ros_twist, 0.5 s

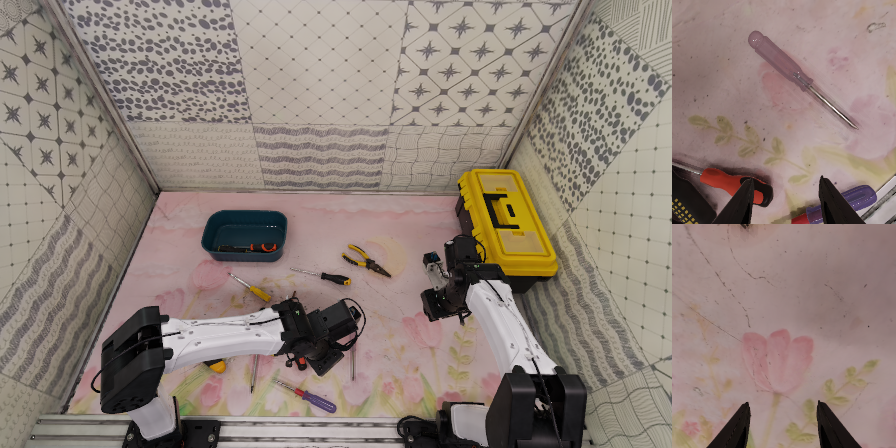R 257 -295 113, 22 6 -97, 26 -97 0, 50. L 160 -26 79, 19 -19 -96, -77 -63 -2, 48. Camera -119 -42 902, 63 -1 -78, 0 -100 1

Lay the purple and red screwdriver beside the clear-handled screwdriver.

right_twist: {linear: {x: 0.000, y: 0.000, z: 0.000}, angular: {x: 0.00, y: 0.00, z: 0.00}}
right_gripper: {position: 0.050}
left_twist: {linear: {x: -0.103, y: 0.074, z: -0.013}, angular: {x: -0.09, y: 0.01, z: -1.33}}
left_gripper: {position: 0.048}
